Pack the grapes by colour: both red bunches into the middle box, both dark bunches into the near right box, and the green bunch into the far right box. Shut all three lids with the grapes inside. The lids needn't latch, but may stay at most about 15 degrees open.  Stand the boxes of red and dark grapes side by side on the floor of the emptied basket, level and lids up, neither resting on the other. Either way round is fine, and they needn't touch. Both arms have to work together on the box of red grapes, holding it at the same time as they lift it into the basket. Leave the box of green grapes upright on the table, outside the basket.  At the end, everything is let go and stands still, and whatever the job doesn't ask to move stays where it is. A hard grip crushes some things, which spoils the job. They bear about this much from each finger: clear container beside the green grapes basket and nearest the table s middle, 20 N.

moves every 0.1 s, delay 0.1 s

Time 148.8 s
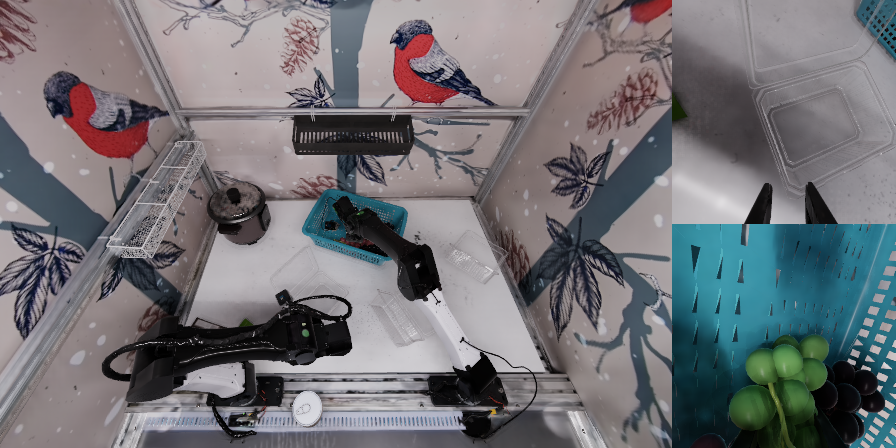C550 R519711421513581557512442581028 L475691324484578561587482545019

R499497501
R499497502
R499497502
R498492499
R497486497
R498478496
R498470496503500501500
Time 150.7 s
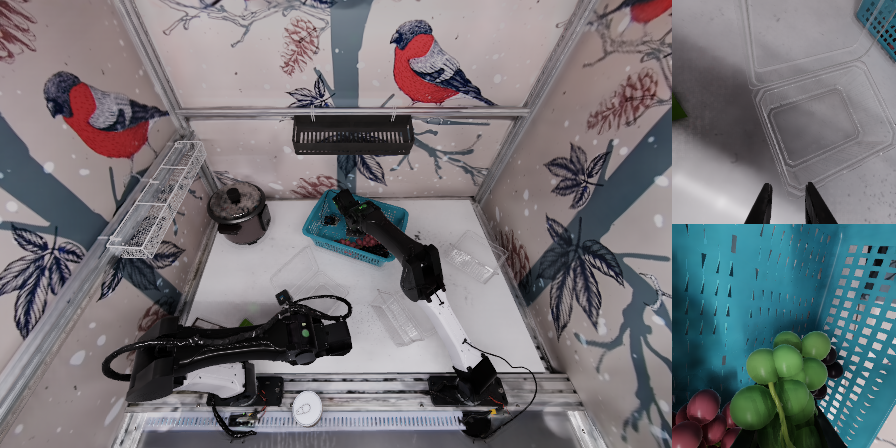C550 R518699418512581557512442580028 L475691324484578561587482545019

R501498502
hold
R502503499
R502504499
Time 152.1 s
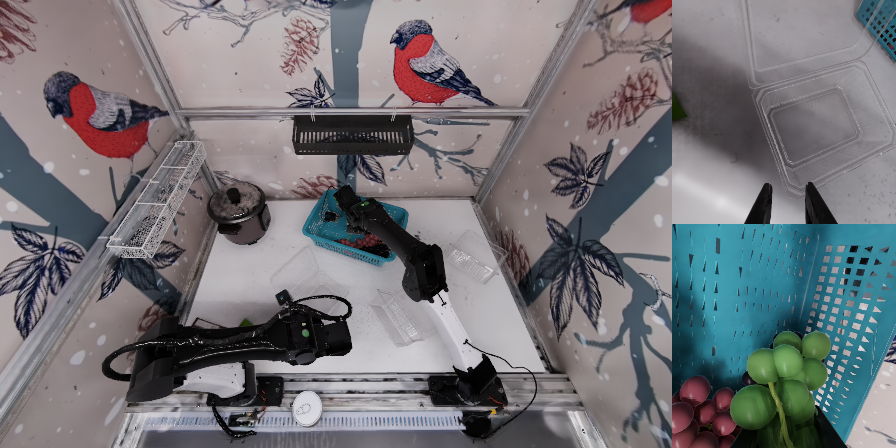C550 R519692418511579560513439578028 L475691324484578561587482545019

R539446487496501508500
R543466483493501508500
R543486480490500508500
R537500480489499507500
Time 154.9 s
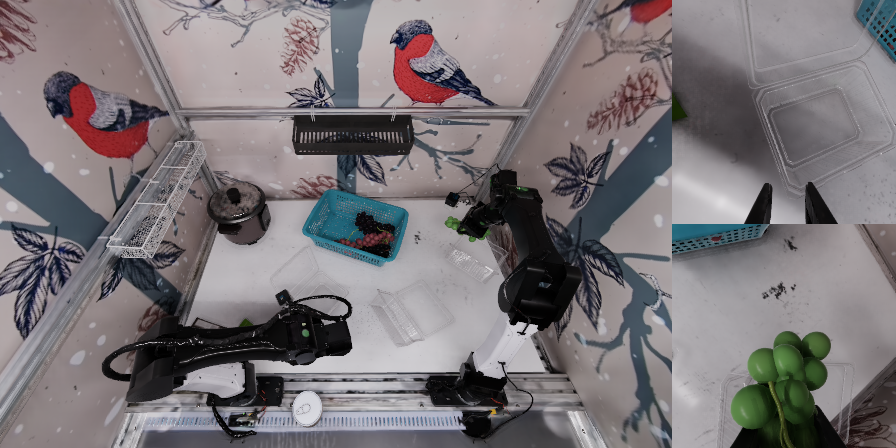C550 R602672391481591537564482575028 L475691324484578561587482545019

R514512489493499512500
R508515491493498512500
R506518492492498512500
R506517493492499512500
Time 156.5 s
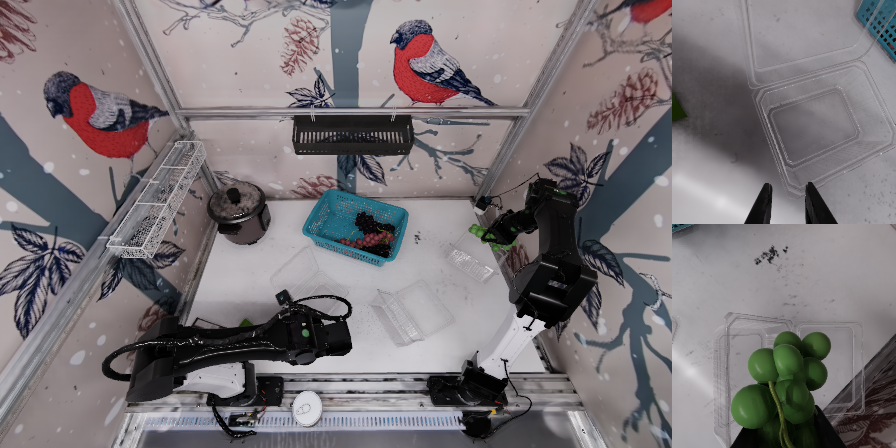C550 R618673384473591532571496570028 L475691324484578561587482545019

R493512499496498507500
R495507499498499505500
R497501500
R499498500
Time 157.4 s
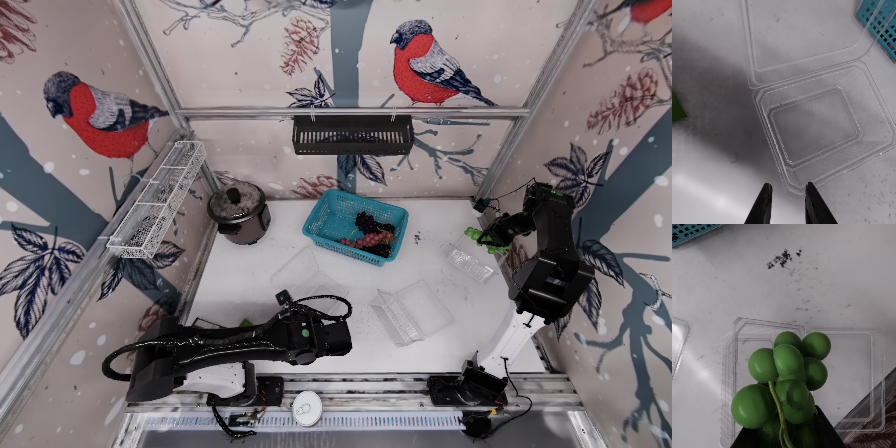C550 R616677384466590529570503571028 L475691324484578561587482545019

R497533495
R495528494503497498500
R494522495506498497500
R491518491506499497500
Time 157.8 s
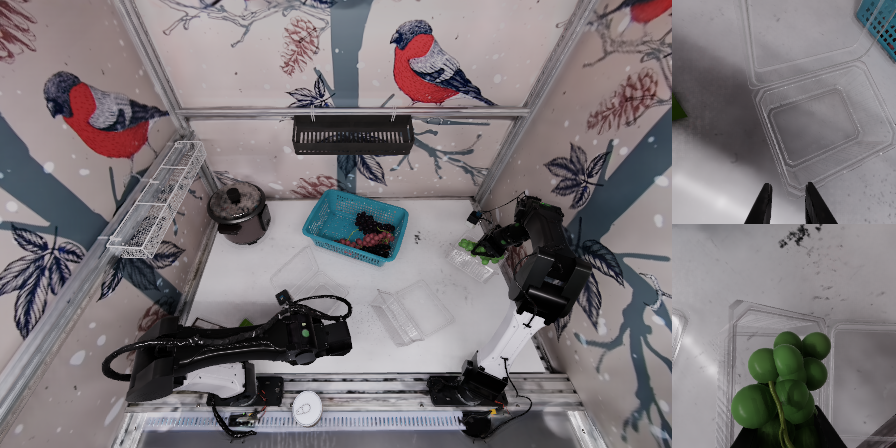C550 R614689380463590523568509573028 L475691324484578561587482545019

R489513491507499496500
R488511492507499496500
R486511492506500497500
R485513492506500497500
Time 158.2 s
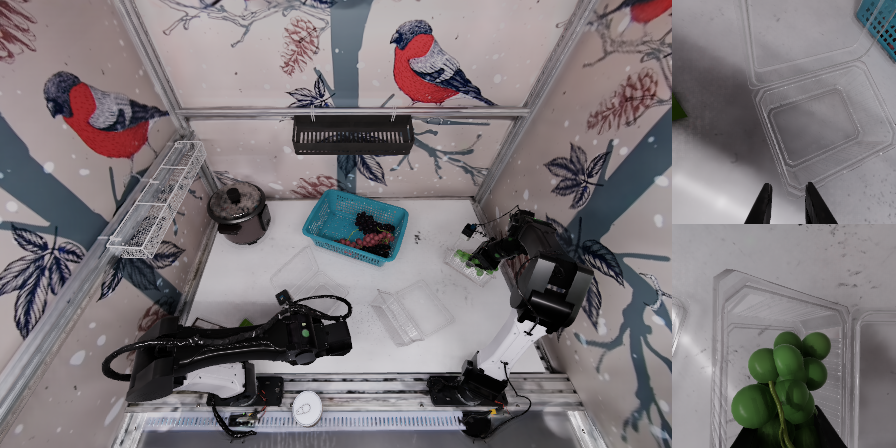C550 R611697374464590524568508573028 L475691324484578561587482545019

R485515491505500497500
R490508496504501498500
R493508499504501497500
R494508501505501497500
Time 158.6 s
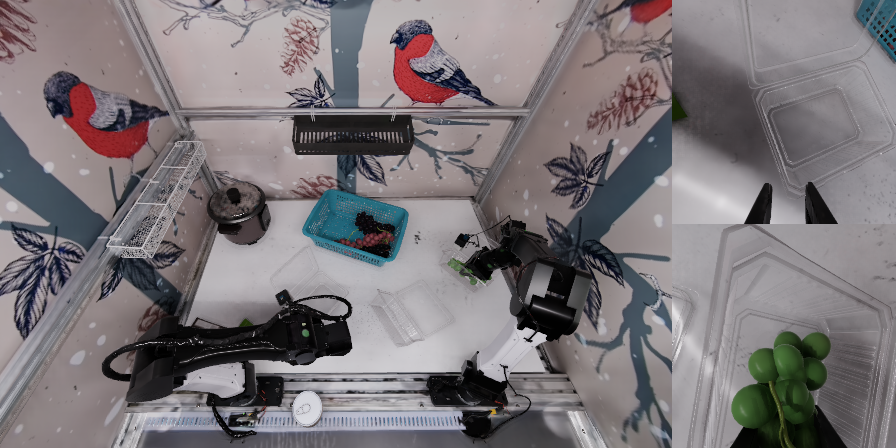C550 R607703370464590524567507574028 L475691324484578561587482545019

R492512497503501498500
R494507498503501498500
R497504502503501498500
R498503502503501498500
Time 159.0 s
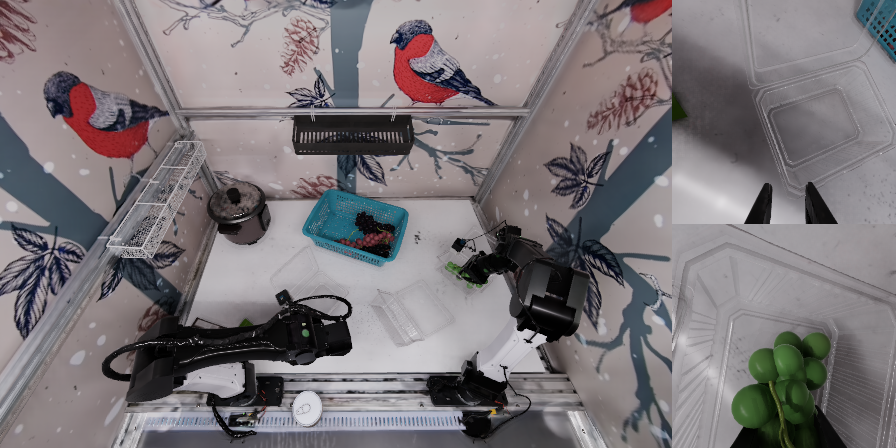C550 R605707369464590525567506574028 L475691324484578561587482545019

R497505502503501498500
R496507500
R496508500
R496507500
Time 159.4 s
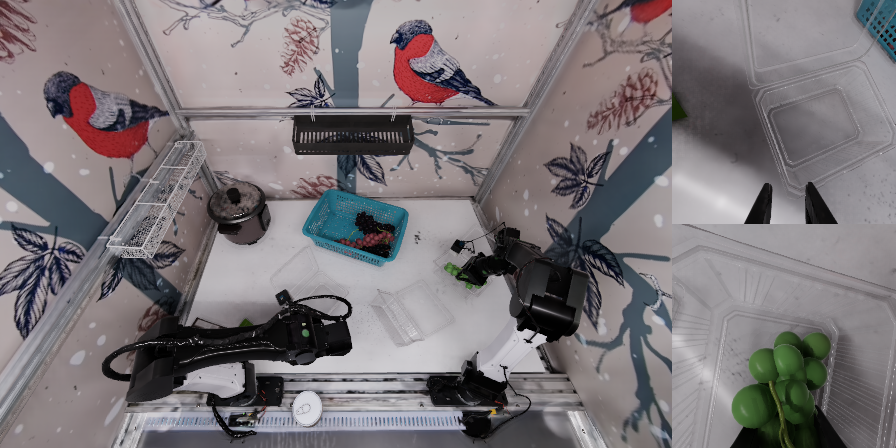C550 R605709369465590527567505574028 L475691324484578561587482545019

R497506500
R497504500
R497503500
R497502500500501499528
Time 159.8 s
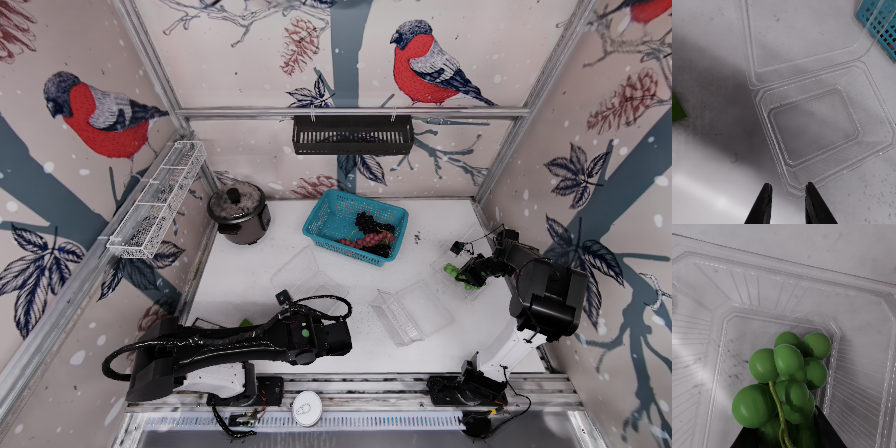C550 R605710369465589528567503574028 L475691324484578561587482545019

R496502499500501499528
R496502499499500499518
R496502498
R497502498
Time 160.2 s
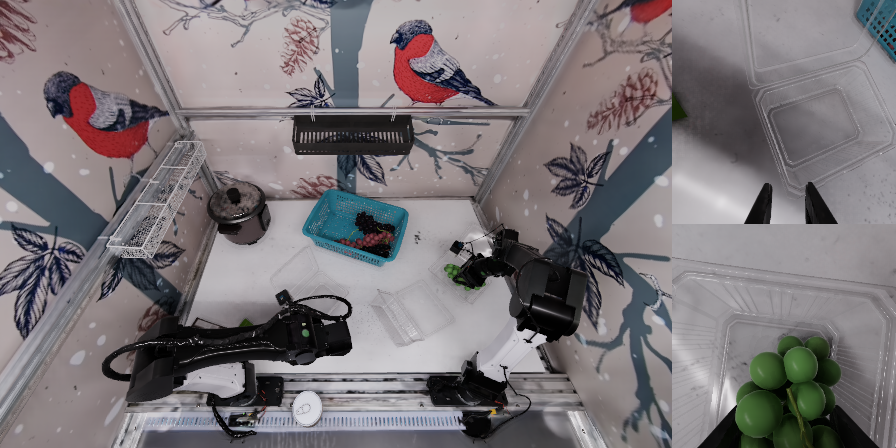C550 R605710370465589528567503574055 L475691324484578561587482545019

R499502498
R500501498
R501500498
hold
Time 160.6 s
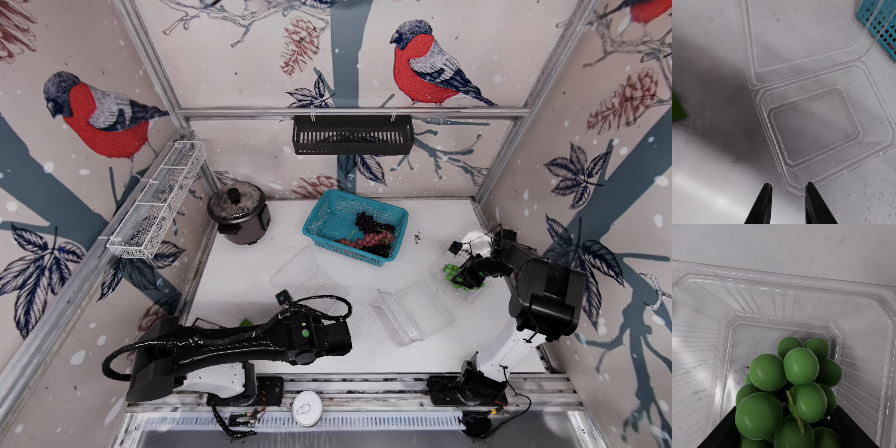C550 R604711370465589528567503574055 L475691324484578561587482545020

hold
hold
hold
hold
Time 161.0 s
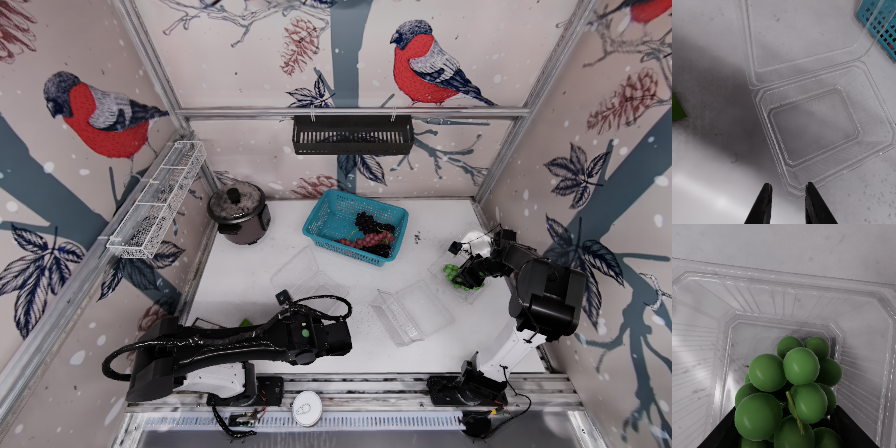C550 R604711369466590528567503574055 L475691324484578561587482545020

R505488495500500500510
R509475492500500500510
R512455488501500500511
R515440486502500500506
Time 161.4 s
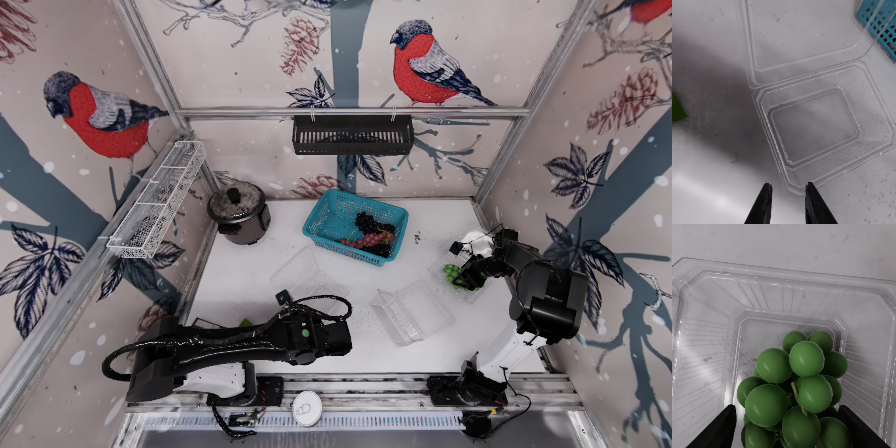C550 R605707367466590526568504573066 L475691324484578561587482545020

R514431488501500498510
R511431487497500498507
R507437493493501496509
R507444496489503494506
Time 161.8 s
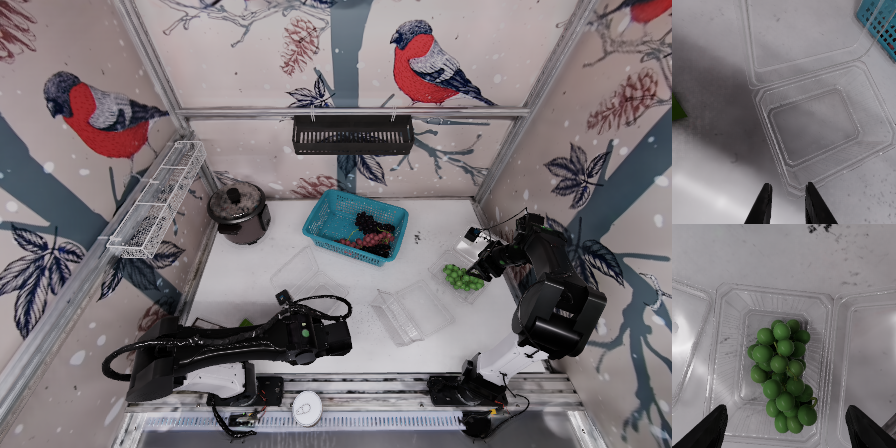C550 R610685366470590531569498572077 L475691324484578561587482545020

R510459503488504493506
R512475509487505494500
R518498517486505496500
R523508522488505496500
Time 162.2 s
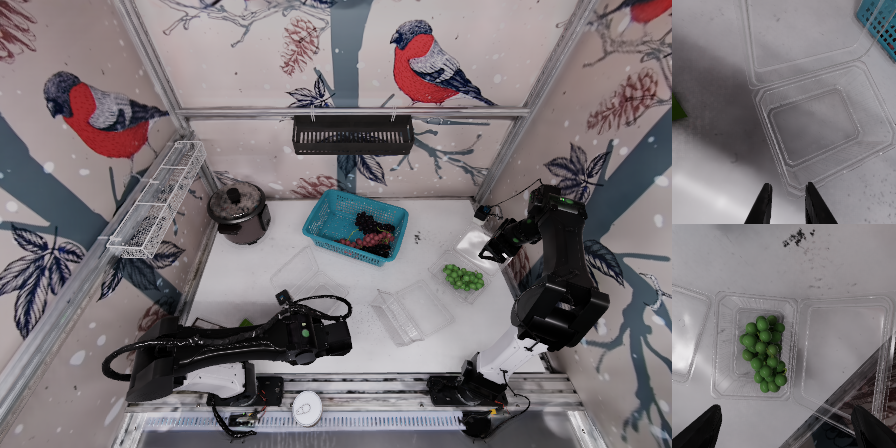C550 R614667371480594529571494570084 L475691324484578561587482545020

R524511524491504496500
R521511522493503497500
R518509520495503497500
R515509517496502498500
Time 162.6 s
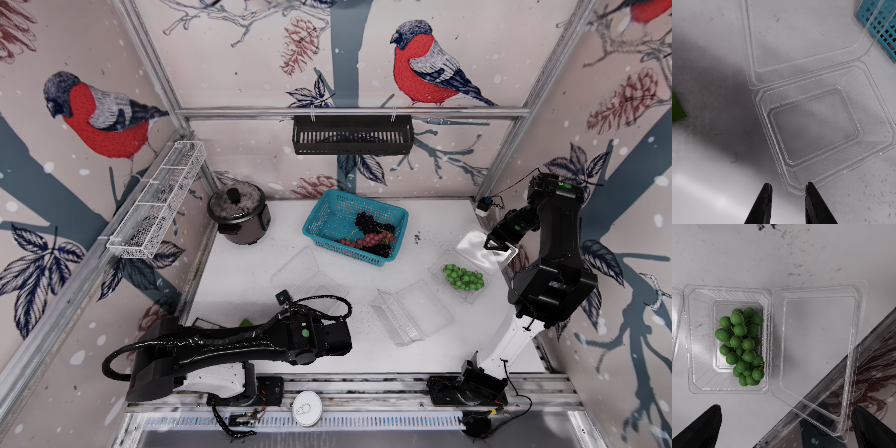C550 R620668378486596523573495568084 L475691324484578561587482545020

R512510514497502499500
R510511512497501499500
R509510511497501500500
R509510512
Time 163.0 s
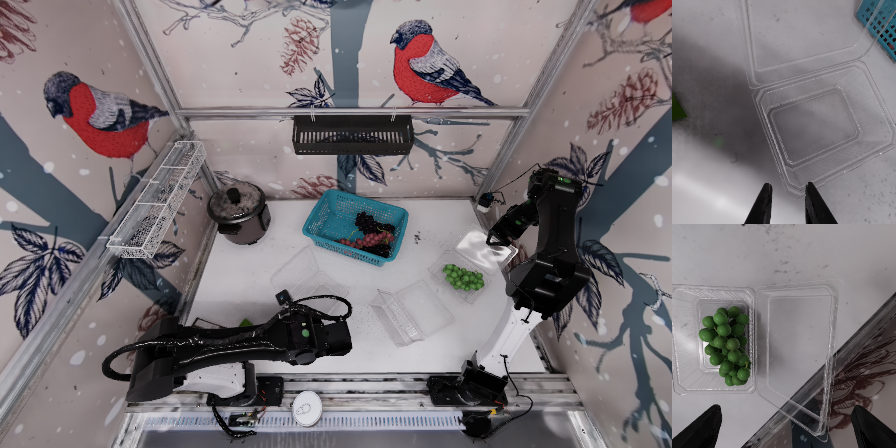C550 R624668382488597522574494567084 L475691324485578561587482545020

R509510512498501500500
R509511510497501500500
R509511510
R507511508
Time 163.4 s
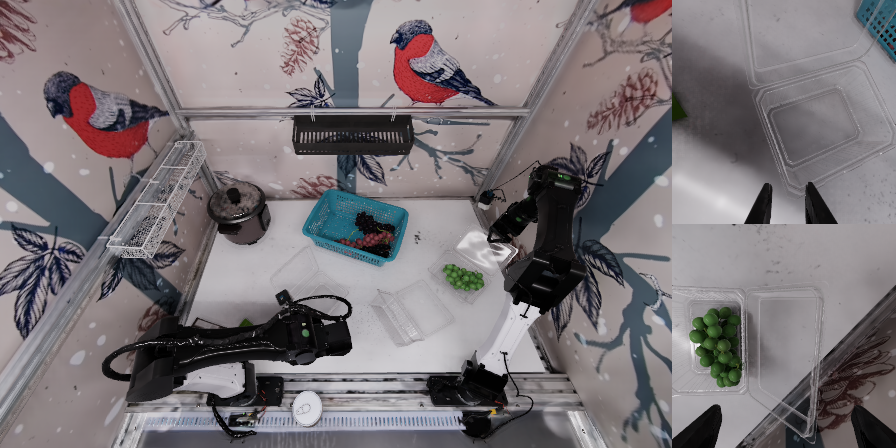C550 R625668385489597522574493567084 L475691324485578561587482545020

R505512504
R504511502
R504511503
R504510504
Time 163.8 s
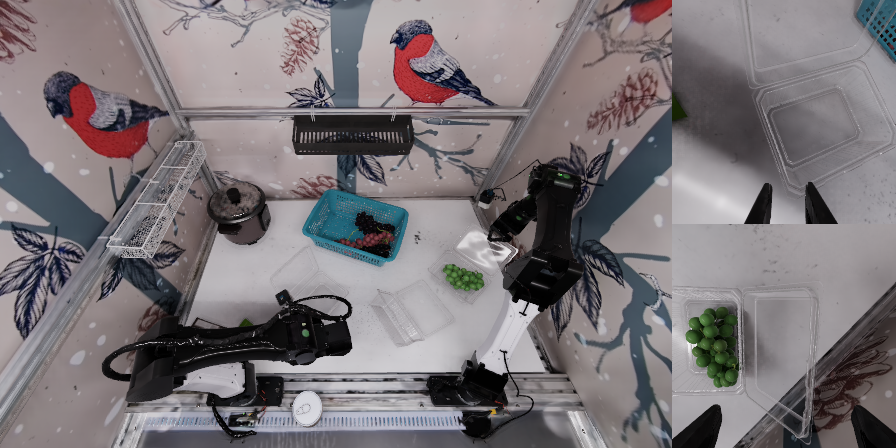C550 R626668385490597521574493567084 L475691324485578561587482545020

R504510504
R504509504
R502506502
R501502502
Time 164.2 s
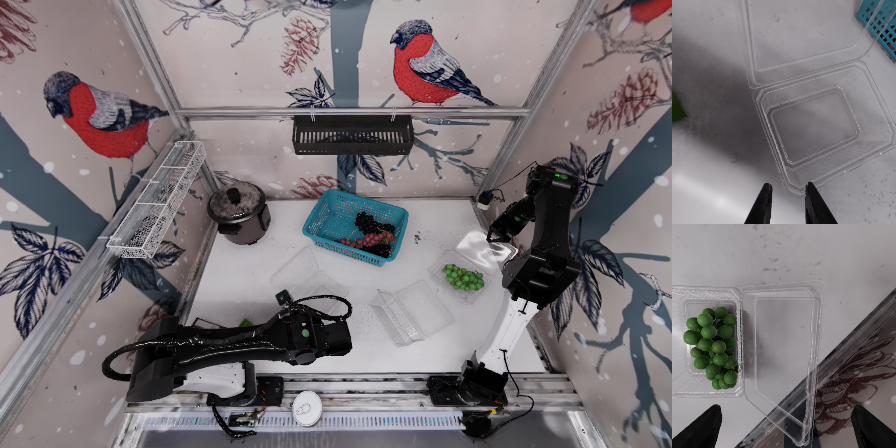C550 R626671386489598519574496567084 L475691324485578561587482545020

hold
R501499501
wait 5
R502514501498501500500
R503529502494501501500
R503534501493501501500
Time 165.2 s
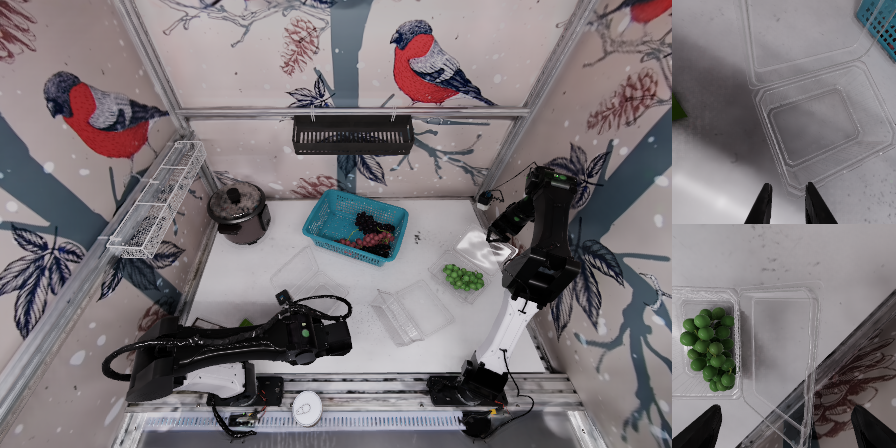C550 R627673387489598518574496567084 L475691324485578561587482545020

R501539503493501501500
R498544503493501501500
R497535503495501501500
R495526500497500500500
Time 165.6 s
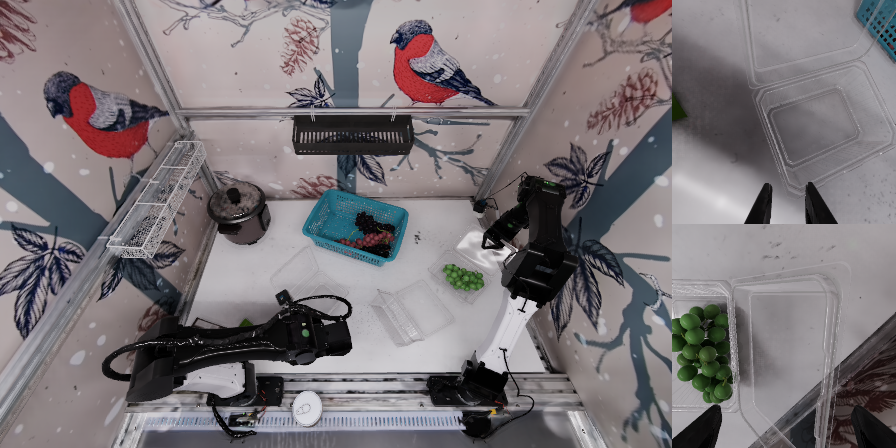C550 R627684387487598512575502566084 L475691324485578561587482545020

R491518498
R483506490
R478489486
R476471485504499498500
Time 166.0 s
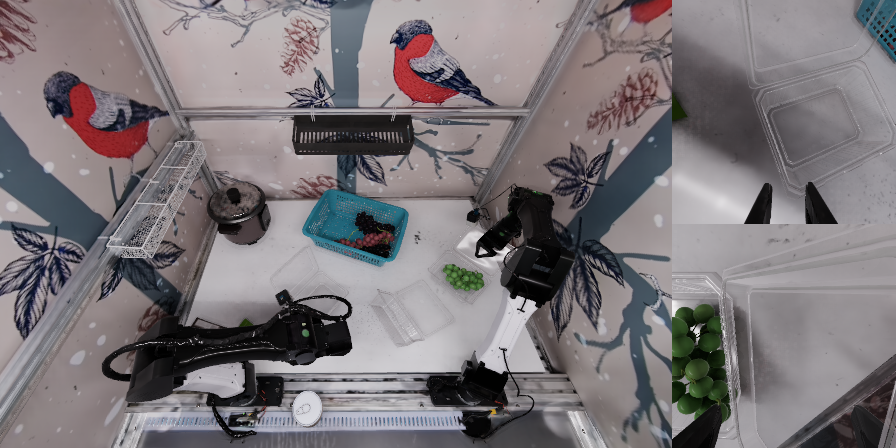C550 R625694385485599506575508566084 L475691324485578561587482545020

R476463484505500497500
R475469481503500498500
R474477477
R473481475499500498500
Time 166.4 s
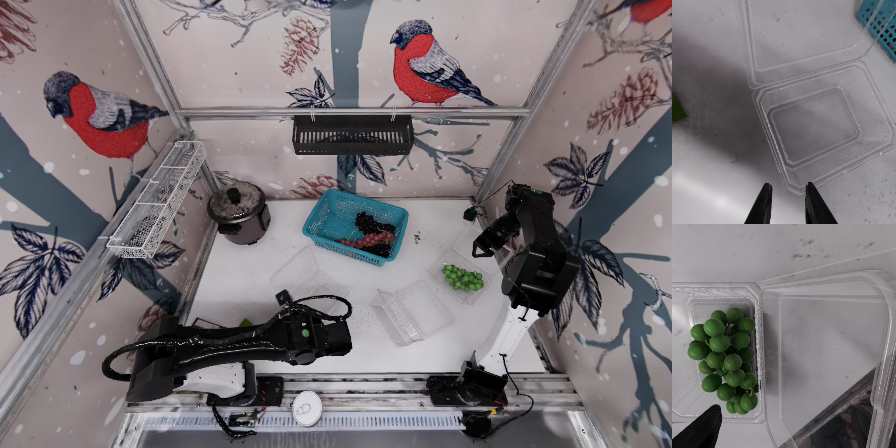C550 R618685381487599510575503566084 L475691324485578561587482545020

R474481475498500497500
R473481475497500496500
R473482474496500496500
R473488470495500496500
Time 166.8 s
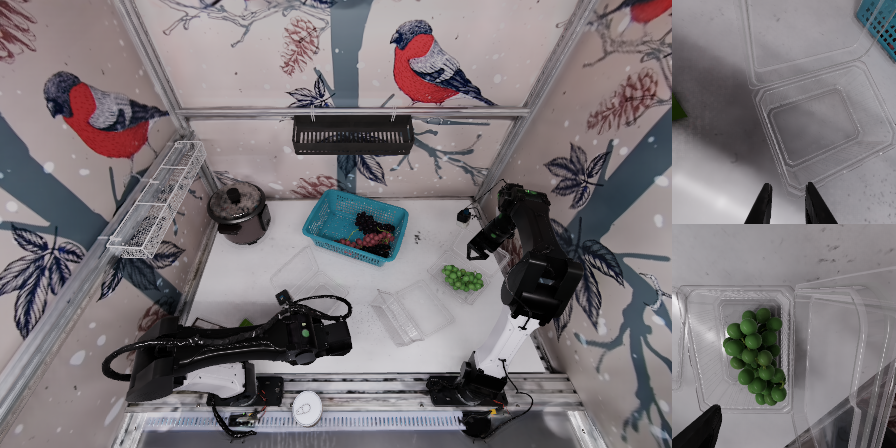C550 R611681376489599509575502567084 L475691324485578561587482545020

R472493467494501496500
R470501464494501496500
R469507463494501495500
R479505473496501496500
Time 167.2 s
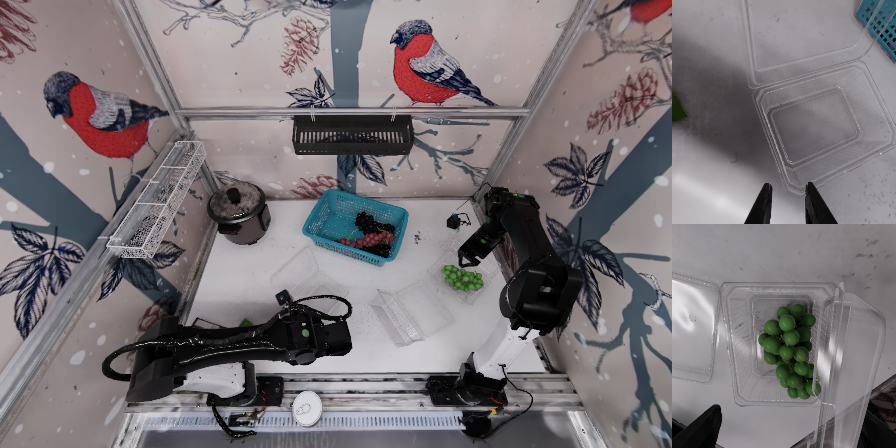C550 R601681367492600503574504567084 L475691324485578561587482545020

R482510478499502496500
R482516479500502496500
R484515480500501497500
R484517484
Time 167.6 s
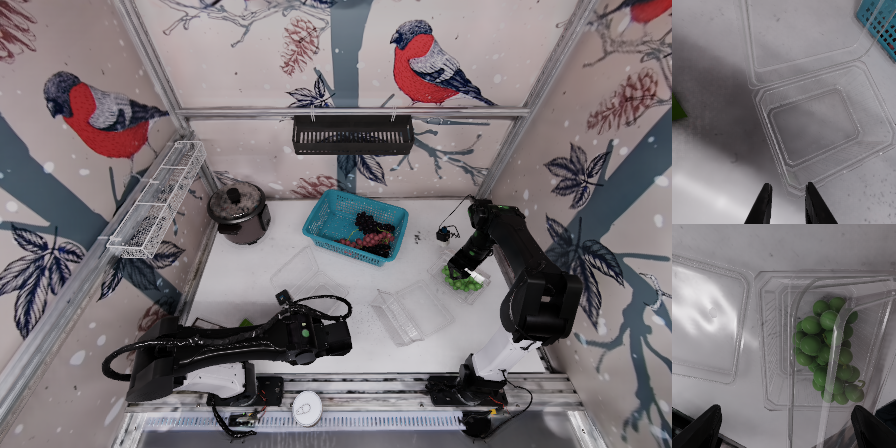C550 R594687360495600498575505566084 L475691324485578561587482545020

R487520489503501498500
R489523489503501498500
R489522492503500499500
R492519496504501499500
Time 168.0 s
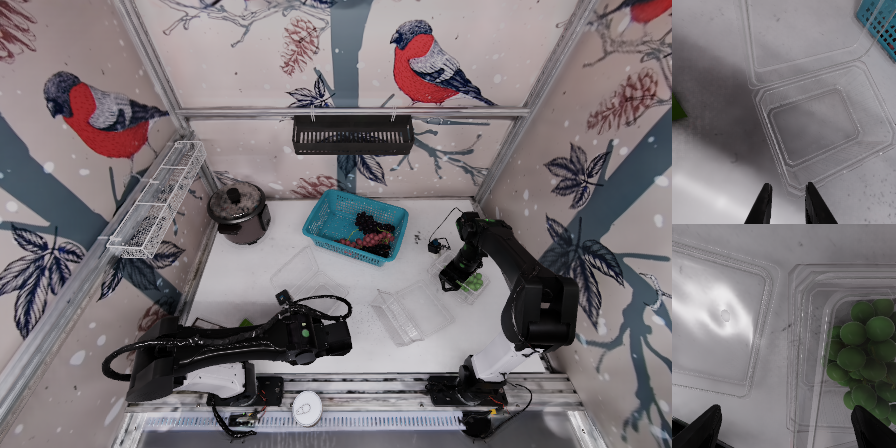C550 R590696355496600496575505566084 L475691324485578561587482545020

R493518496504500499500
R494513496
R496505498
R497502497
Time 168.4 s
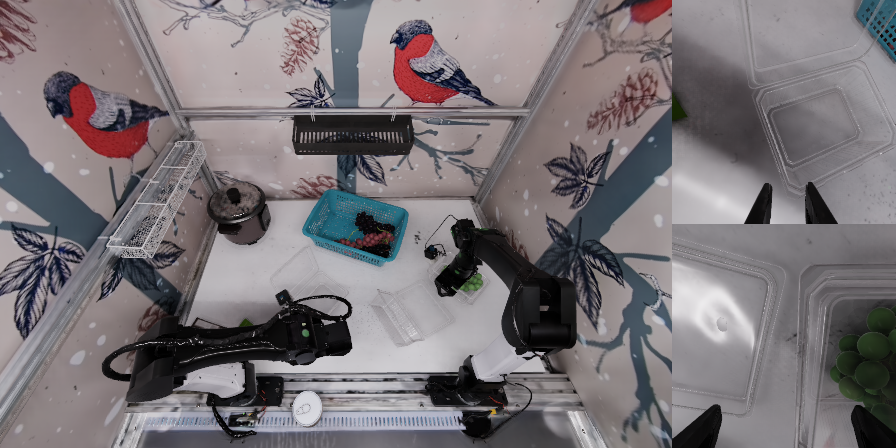C550 R589700354497600499575503566084 L475691324485578561587482545020

R497502497
R497482497
R497461497
R507454507
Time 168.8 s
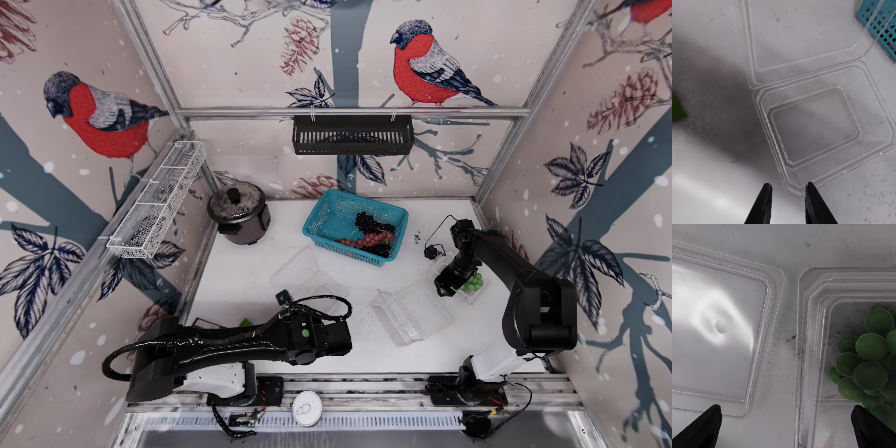C550 R588699354497600500575502566084 L475691324485578561587482545020

R518454515
R526465515
R531475514494499501500
R530480514492498501500
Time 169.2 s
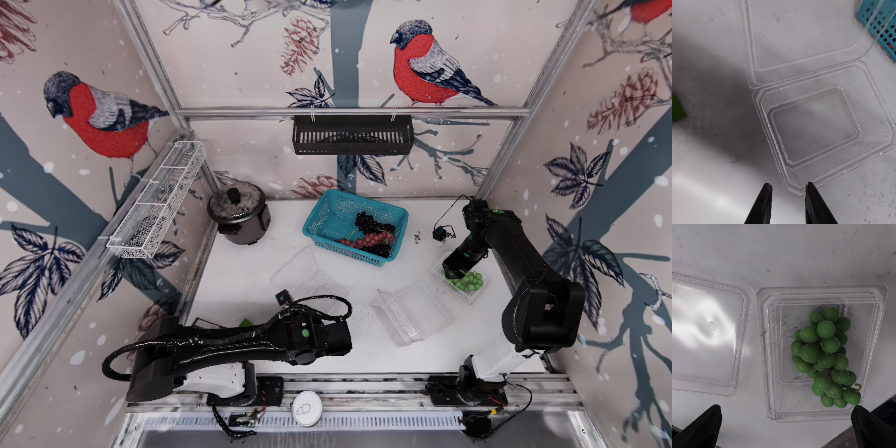C550 R594684363498600506577498564084 L475691324485578561587482545020

R528478514493497501500
R517484506494496501500
R508492496494496501500
R500500488494496502500
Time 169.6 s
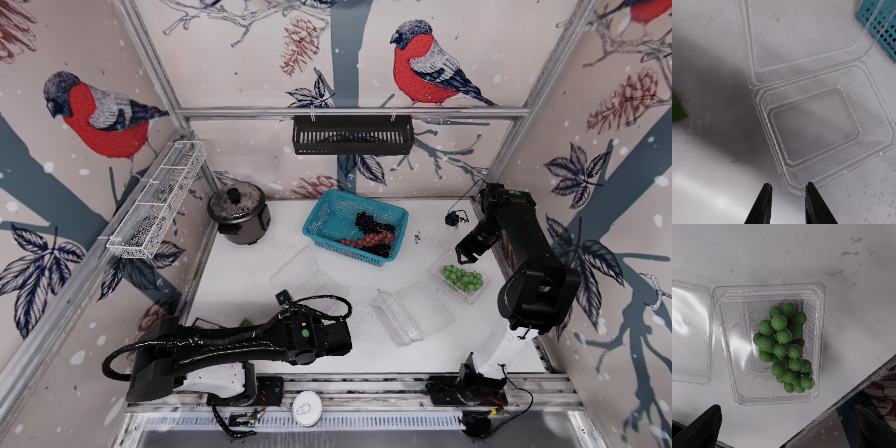C550 R602678370498600505577498564084 L475691324485578561587482545020

R500501490495497501500
R500501493496498501500
R500501494496498501500
R500501495497499501500
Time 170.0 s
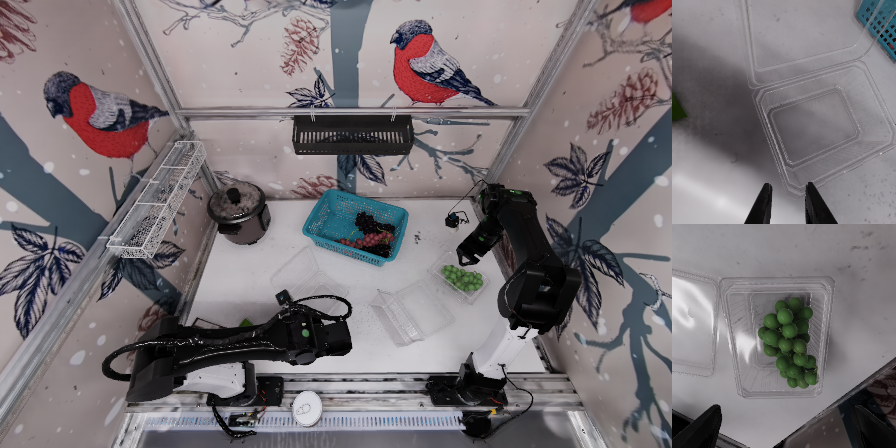C550 R602678368498600502575500566084 L475691324485578561587482545020

R500500498
hold
hold
hold
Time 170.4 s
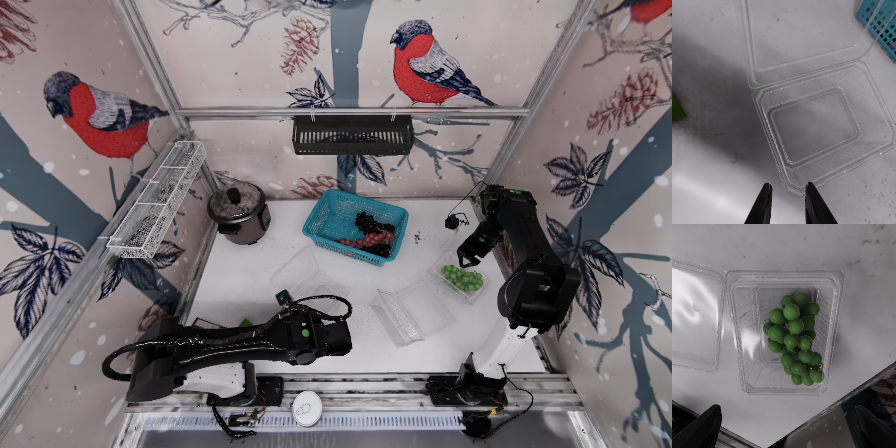C550 R602678367497600500575502566084 L475691324485578561587482545020

hold
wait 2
R472500511503489501500
R444501521505479501500
R420501530508470501500
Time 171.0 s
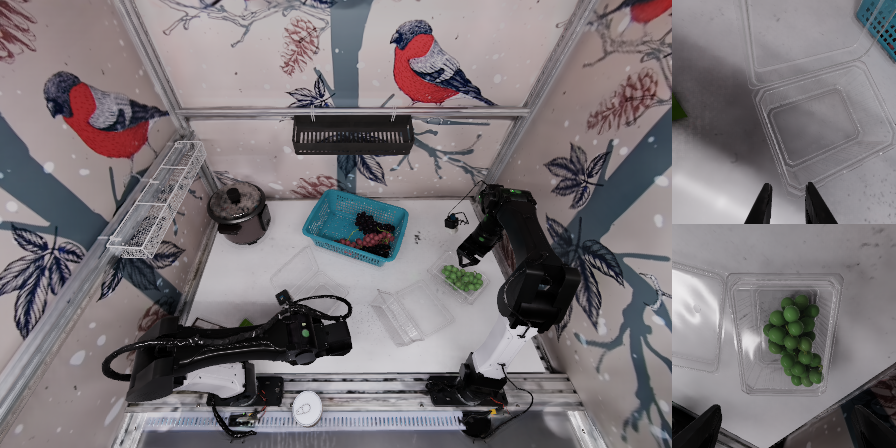C550 R599678368497600500572502569084 L475691324485578561587482545020

R410501535509467502500
R414501536510470501500
R418500537511473501500
R418501536511474500500
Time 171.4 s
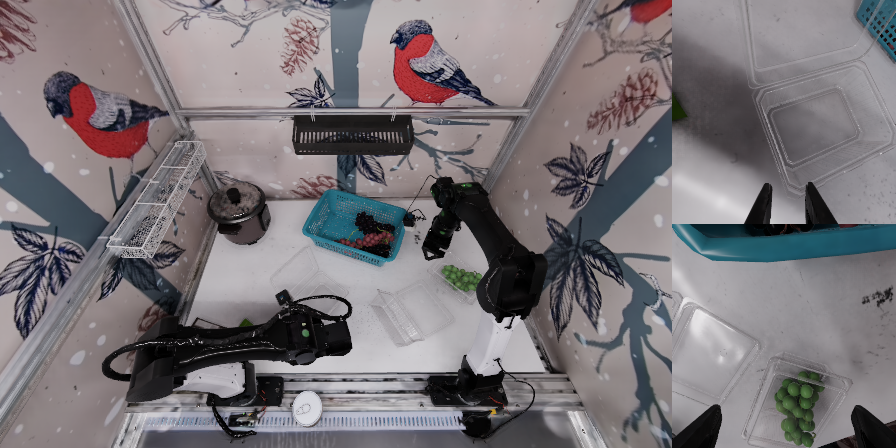C550 R571678378494600505544498590084 L475691324485578561587482545020

R417500536511475500500
R417500535511477499500
R418501533511478498500
R449502518506486497500
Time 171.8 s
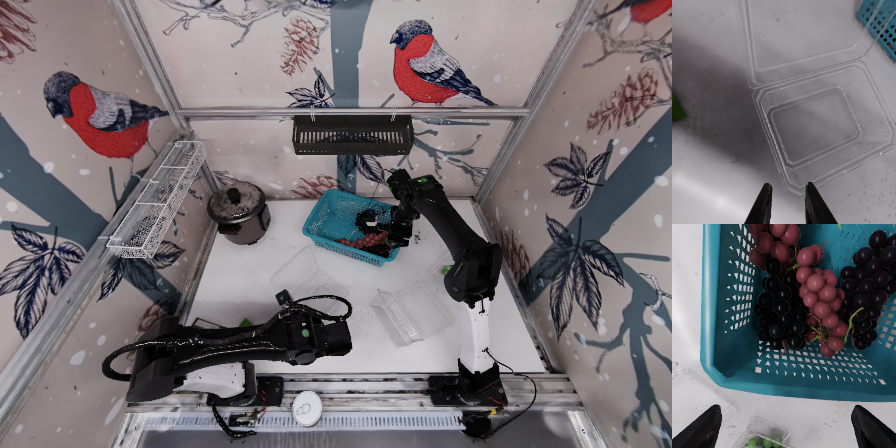C550 R538678392488598517515485598084 L475691324485578561587482545020

R479504505502493496500
R503503495499498495500
R510499498500501496500
R506498501501501497500
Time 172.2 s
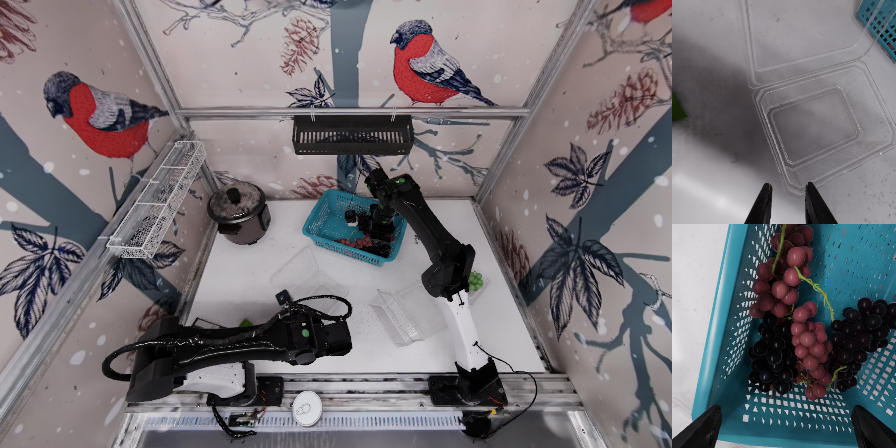C550 R531680393488598517508484598084 L475691324485578561587482545020

R504498500
R503498500
R501498502
hold
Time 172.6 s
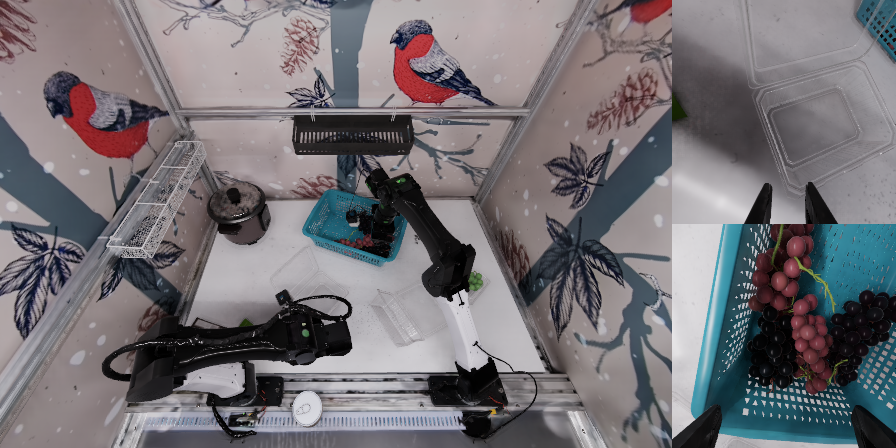C550 R533680393491598517508484598084 L475691324485578561587482545020

hold
hold
hold
hold
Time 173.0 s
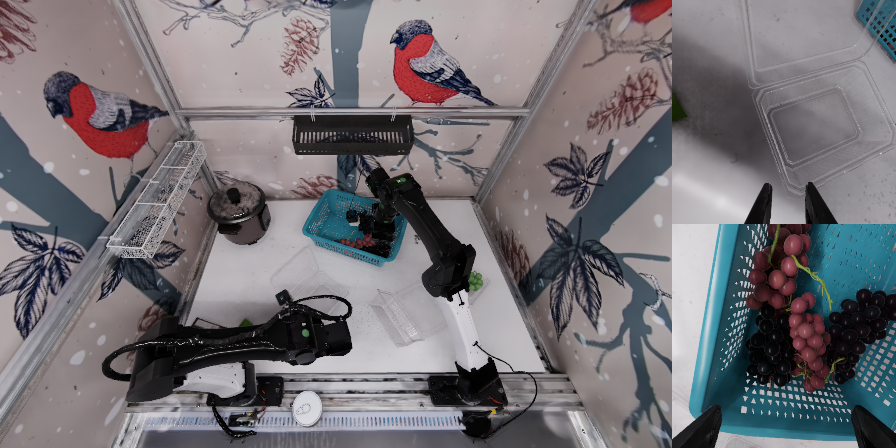C550 R533679394491598517508483598084 L475691324485578561587482545020

hold
R499502499
R499502499
R500503499
R502517499494503502494
R503532499489507504494
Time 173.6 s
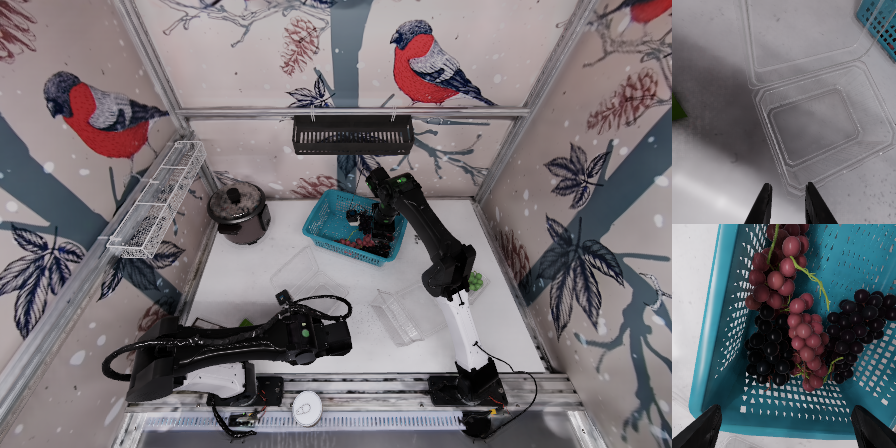C550 R533679393491598517508484598083 L475691324485578561587482545020

R502532500489508505494
R503539502487510507489
R501545501485511508490
R499539500487510508495
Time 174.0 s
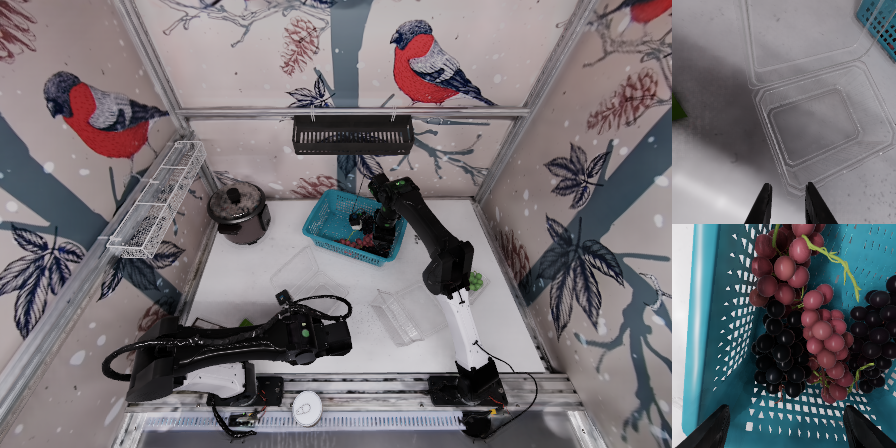C550 R535688393490599507515495599071 L475691324485578561587482545020

R497539500488508506500
R494535499490506504500
R493528498492504503500
R494525498494503502500
